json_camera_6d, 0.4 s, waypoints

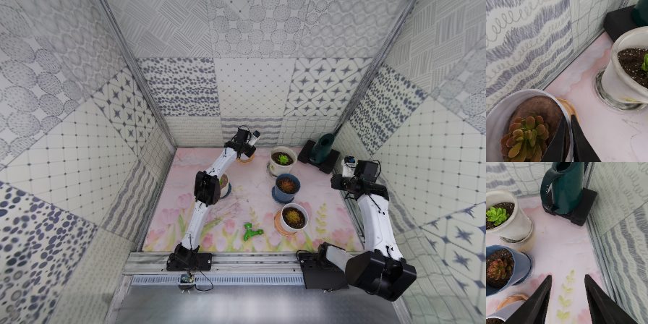R 454 89 762, 12 -3 99, 98 13 -12, 45. L 56 -85 997, 45 -5 89, 70 64 -32, 9. Camera 887, 0 -62 -78
{"right": {"position": [0.454, 0.089, 0.762], "rotation": [0.131, -0.991, -0.041, 0.984, 0.135, -0.120], "gripper": 0.045}, "left": {"position": [0.056, -0.085, 0.997], "rotation": [0.557, -0.764, -0.326, 0.695, 0.644, -0.320], "gripper": 0.009}}

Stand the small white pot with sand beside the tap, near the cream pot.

{"right": {"position": [0.454, 0.090, 0.762], "rotation": [0.133, -0.990, -0.040, 0.983, 0.137, -0.124], "gripper": 0.046}, "left": {"position": [0.057, -0.085, 1.001], "rotation": [0.560, -0.755, -0.342, 0.690, 0.653, -0.313], "gripper": 0.000}}
